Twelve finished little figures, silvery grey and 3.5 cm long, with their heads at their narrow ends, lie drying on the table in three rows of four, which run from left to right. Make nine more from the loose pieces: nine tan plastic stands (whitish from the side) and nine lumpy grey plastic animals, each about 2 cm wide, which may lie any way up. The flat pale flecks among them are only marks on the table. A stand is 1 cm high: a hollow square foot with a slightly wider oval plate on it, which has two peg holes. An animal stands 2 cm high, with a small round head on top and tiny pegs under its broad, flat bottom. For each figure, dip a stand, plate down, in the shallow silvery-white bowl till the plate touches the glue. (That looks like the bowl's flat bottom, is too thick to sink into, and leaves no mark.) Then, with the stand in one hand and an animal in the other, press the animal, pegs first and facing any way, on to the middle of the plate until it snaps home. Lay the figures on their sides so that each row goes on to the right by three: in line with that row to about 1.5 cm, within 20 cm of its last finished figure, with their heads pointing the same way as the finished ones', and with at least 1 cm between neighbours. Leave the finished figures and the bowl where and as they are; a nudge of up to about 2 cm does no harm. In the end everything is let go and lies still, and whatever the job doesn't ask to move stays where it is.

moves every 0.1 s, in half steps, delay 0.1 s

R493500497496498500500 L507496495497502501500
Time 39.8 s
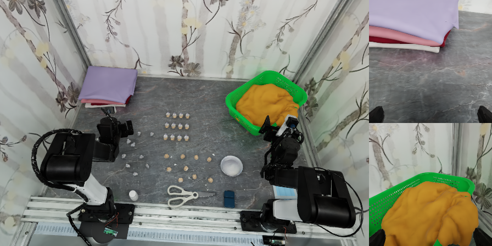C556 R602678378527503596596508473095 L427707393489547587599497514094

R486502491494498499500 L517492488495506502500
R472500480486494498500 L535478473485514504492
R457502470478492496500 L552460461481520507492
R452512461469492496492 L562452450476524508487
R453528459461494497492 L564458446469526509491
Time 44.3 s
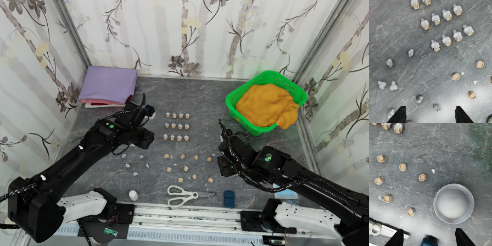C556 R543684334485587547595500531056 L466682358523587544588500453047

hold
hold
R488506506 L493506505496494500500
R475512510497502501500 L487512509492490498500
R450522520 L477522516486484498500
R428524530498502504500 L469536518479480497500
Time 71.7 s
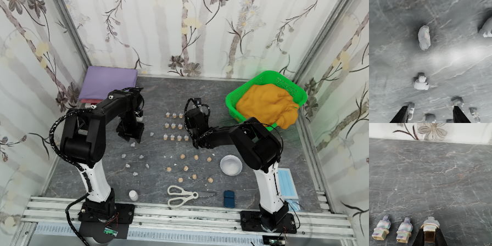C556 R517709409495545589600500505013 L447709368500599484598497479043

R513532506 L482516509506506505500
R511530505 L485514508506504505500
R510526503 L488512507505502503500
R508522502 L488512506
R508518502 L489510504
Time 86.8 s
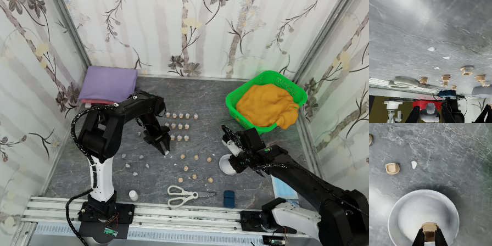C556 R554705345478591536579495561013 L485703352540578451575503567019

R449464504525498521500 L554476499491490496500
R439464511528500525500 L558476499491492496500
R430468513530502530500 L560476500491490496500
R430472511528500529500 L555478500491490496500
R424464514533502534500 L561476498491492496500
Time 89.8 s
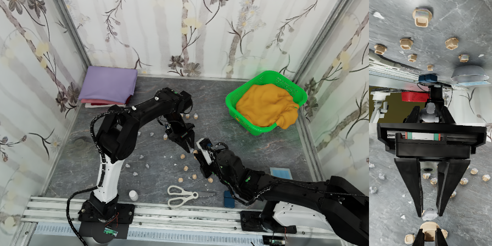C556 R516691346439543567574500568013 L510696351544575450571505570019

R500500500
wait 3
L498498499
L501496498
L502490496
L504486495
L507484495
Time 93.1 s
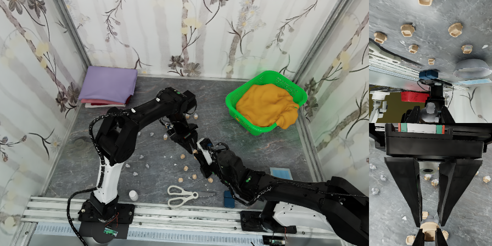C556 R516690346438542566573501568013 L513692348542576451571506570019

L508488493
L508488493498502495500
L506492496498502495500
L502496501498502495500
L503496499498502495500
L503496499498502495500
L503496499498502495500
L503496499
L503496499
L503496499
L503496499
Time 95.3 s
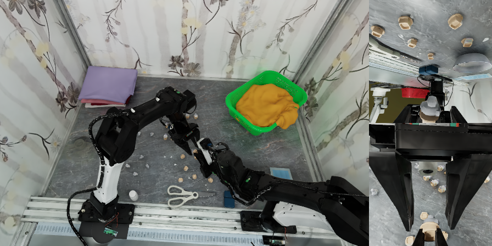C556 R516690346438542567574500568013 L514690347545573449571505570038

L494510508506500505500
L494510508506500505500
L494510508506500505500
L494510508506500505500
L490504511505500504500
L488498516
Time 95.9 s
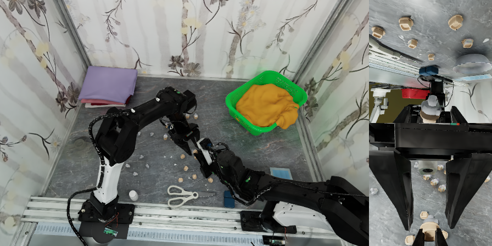C556 R516691346439542567574500568013 L513691347544574450572505570038

L473490525504500502500
L457484530504502500500
R504496506500502500500 L430498526512506497500
R507496512 L413512515520510496500
R509496513500504500500 L419514503520512494500
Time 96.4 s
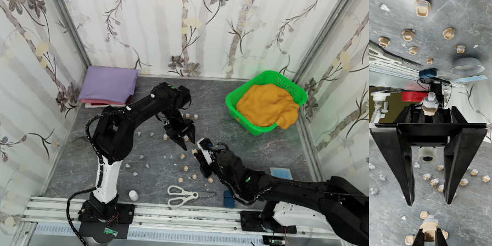C556 R516691346439542567574500567013 L507690352544576453572501570038

R515502538500508500500 L421518502530518492500
R517510561500512500500 L424524505539522488500
R513512560500512500500 L436528504534520490500
R507510563502512501500 L444524511536518491500
R504504571505514504500 L455522516537520491500
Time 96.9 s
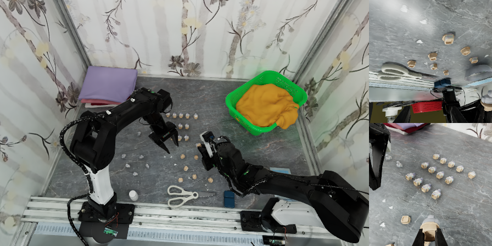C556 R520693355446545571580499561013 L492692350544581462577488563038

R507502588504520506500 L450524511537520491500
R509506591504524506500 L447524512538520494496
R510504589505526507500 L447524514538520494500
R513504588506528505500 L449524513538522494500
R518508591506532505500 L447524512539522497500
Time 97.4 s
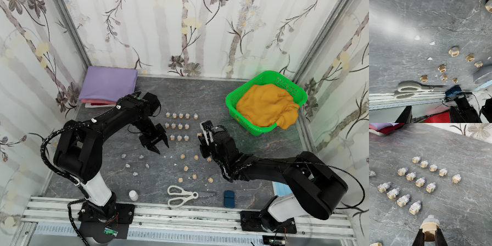C556 R521697369455547576586499551013 L483695350545585473581474553035

R521508595505536507500 L447524512541524498500
R522510588505536507500 L449522513538524499500
R524512589507538508500 L451520514540524499500
R526512588508540506500 L451520514542524500500
R526514584506540505500 L454518513539524501500
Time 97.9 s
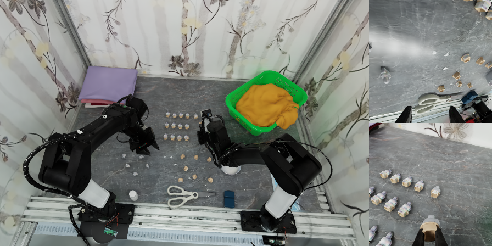C556 R524701388472545585595498532013 L472699350544589487586463536035

R529518583506540505500 L451516514541526502500
R531522584508542506500 L447518517545528504500
R529524565506534505500 L455518514538524505500
R528540553505528504500 L453516515541526507500
R524546543505522504500 L451514519545528508500
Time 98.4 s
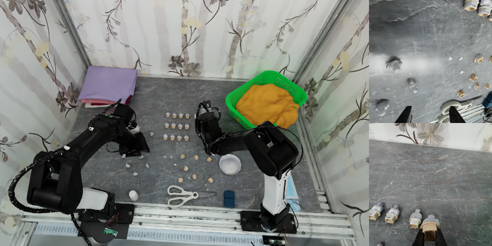C556 R526704403489542590599499513013 L463701349543590500589458519035

R517540533505516504500 L456514517537522507500
R515540520503512504500 L458512518538524509500
R511528514505508504500 L462512519538524509500
R509524513505508504500 L459514516535522510500
R510522511505506503500 L471510515530518508500
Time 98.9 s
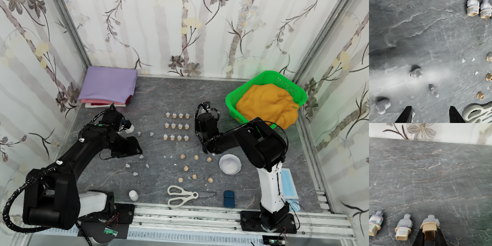C556 R527712408495542591600499506013 L454702350541590515591459499035

R512518508504506502500 L475508519527518509500
R511512505504506502500 L479510516525516508500
R511510505504506502500 L476510517522514509500
R511510505 L477510516522514509500
R510514503 L478508518522514509500
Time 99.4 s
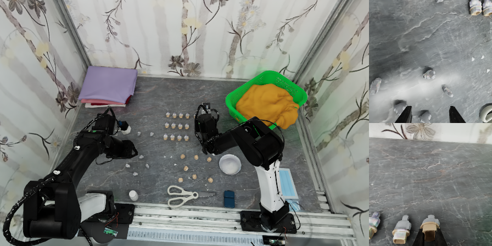C556 R527713409496541591600500505013 L450703350539589522592463487035

R510514503 L477510516522512509500
R510514503 L481508515521510508500
R510514503 L486506515517508506500
R510512503 L491504518513506504500
R511510501 L494504517510504503500
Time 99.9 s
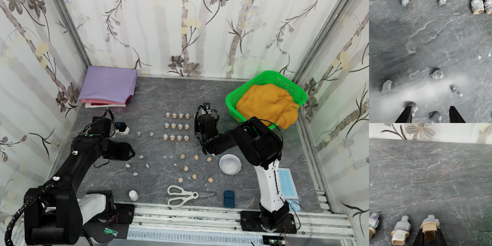C556 R527714409496540591600500504013 L447704350538589526592466481035

R508506502 L495504515508504502500
R504502500 L495506515508504502500
R503504499 L496504513506502501500
R502504496 L498504508
R502504496 L500504504
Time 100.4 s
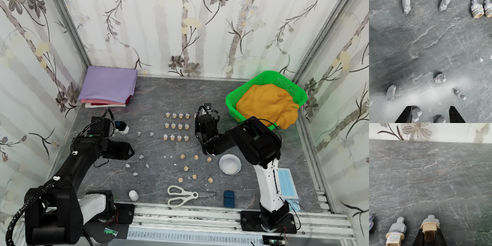C556 R529714409498539592600500502013 L446704351537588529592468478035

R502504496
R502504496
R502504496
R502504496
R502504496
R502504496
R501504498
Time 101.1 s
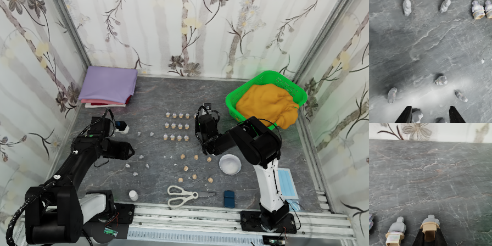C556 R529714409498539592600500502013 L446705352537588530592468477035

hold
hold
hold
R498500499498498499514 L485506499513508506500
R500500500498500499514 L471514499527516513500
R498500499498498499509 L462518501538522518500
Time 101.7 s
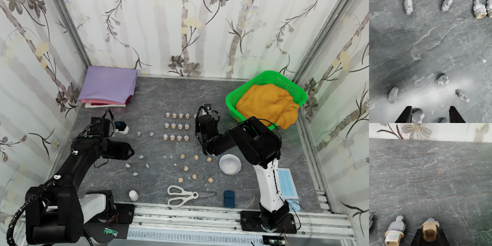C556 R529715409498540592600500502021 L445706351537588531592470477035

L461512508549528524500
R498490495 L463506517552530525500
R495480491 L466506519551532527500
R488460470496498500500 L476498522542528523500
R480436450493498501500 L484492523536524517500
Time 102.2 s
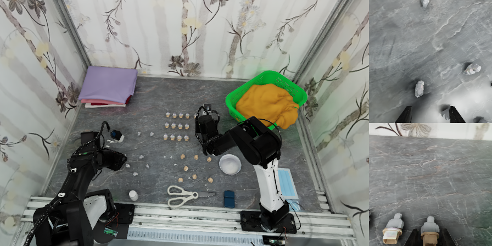C556 R529716408498542591600499502026 L436712349530584546592488462035

R482430458 L493486523527518513500
R472436447494498504500 L498486519519514507500
R475462432484500501500 L504484515513510504500
R477480418479502498500 L503486512511506501500
R475482410477502498507 L504488511509506500500
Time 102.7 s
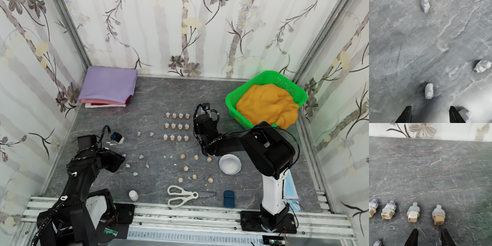C556 R525707399496547588600500505026 L435713351529581551589497455035

R478486407477504498507 L504488511509504500500
R484496405478504496500 L502488510509504500500
R484500404476506495505 L501492507506502501500
R487500403476506495505 L501496503
R486498404476506495500 L500498500
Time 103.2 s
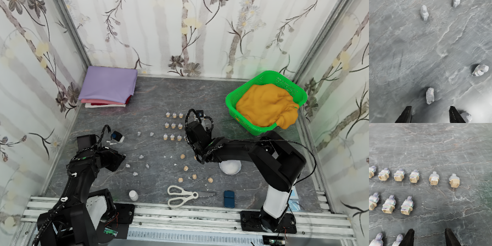C556 R518705382494559581600501507035 L435711352530579554588499452035

R485490406478506496500 L500500500
R482482409477506498500
R480478413479506498500
R481478411477506498500
R482482409475506497500
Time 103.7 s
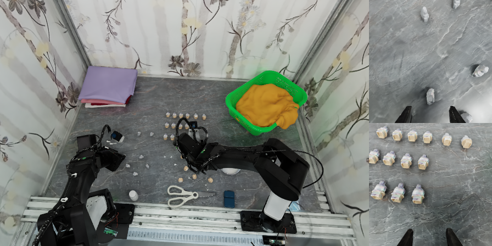C556 R512707364495571570600500507036 L435711352530579554588500452035

R483484407472504498500
R483484403470504497500
R483488401468502498500
R485488402469502496500
R490500406467502495500
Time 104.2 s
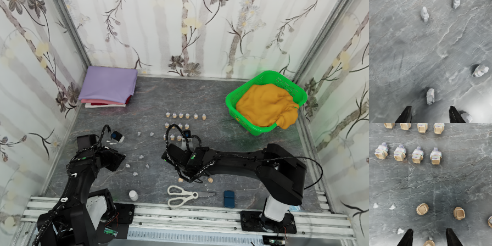C556 R505705348495581559600501507036 L435711352530579554588500452035

R494506417465502494500
R497514428466502492500
R501516443471502491500
R503520448474500490500
R504520455476498490500
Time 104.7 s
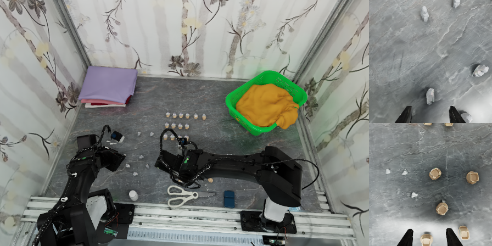C556 R502706336495589545600503506036 L435711352530579554588499452035

R503518461476498490500
R503516466478498491500
R502514468479498492500
R504510473483498494500
R505512476483498494500
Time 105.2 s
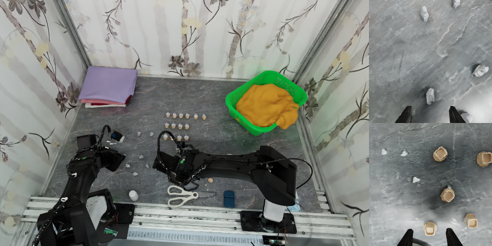C556 R500709332495594534600503506036 L435711352530579554588499452035

R505512476483498494500
R504510478486498493500
R507506481488498492500
R507502486493498492500
R508500488495498493500
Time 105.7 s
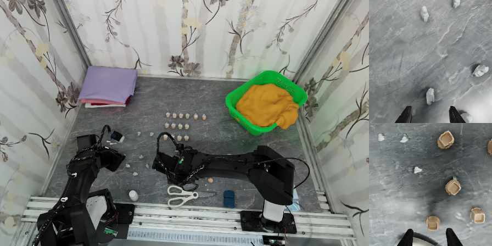C556 R500711329495596529600503507036 L435711352530579554588499452035

R510500489495498493500
R510500489495498493500
R509500491496500494500
R505500494498500495500
R504500495
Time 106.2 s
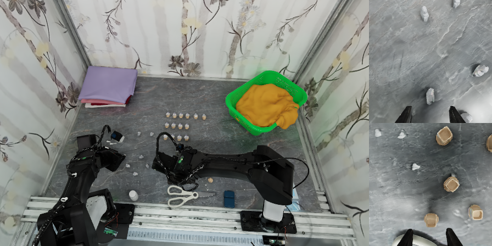C556 R500710329497596527600502507036 L435711352530579554588499452035

hold
hold
hold
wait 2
R496510498 L505508507
R496518494500498500500 L511516514
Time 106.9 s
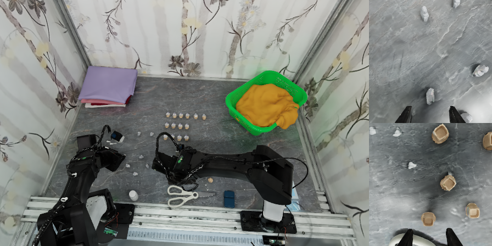C556 R501711328498597526600500506036 L435711352530579554588499452035

R496520494 L508516515
R496526494 L503520512
R499528493 L498518513
R501530494 L499520511
R503530493 L500518509
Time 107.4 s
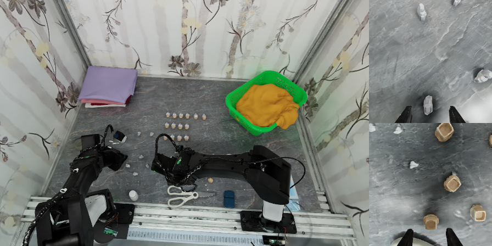C556 R500712328498597526600500506036 L437714354531579553588498452035

R503528495 L498518508
R503528495 L498518508
R503528495 L497518505
R503522495 L498512504
R503518495 L498506504
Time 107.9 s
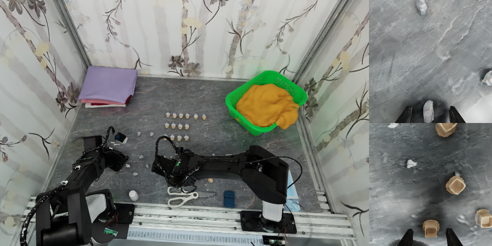C556 R500716328498597526600500506036 L437718354530579553588498452035

R503514495 L498502504
R505514494
R505514494 L500504500
R505514494 L500504500
R504510495 L500504500
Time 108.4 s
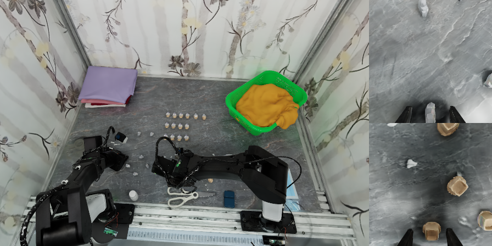C556 R500717328498597526600500506036 L437718355530579554588499452035

R502506496
hold
hold
R500500500500498500495 L501500498499500497495
R502500501500498500495 L501502498499500497495
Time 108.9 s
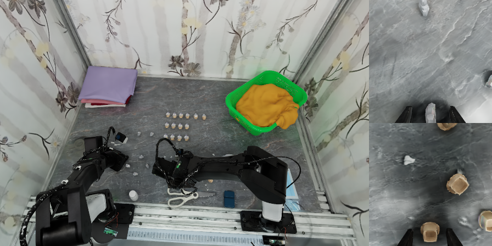C556 R500718327498597526600500507035 L437718355529579554588500453034

R502500501500498500490 L501500498499500497490
R500498500500498500490 L503500499499500497490
R500498500500498500490 L503498499501500498490
R500496500500498500490 L503498499501500498490
R499496502500498500490 L500498500501500498490
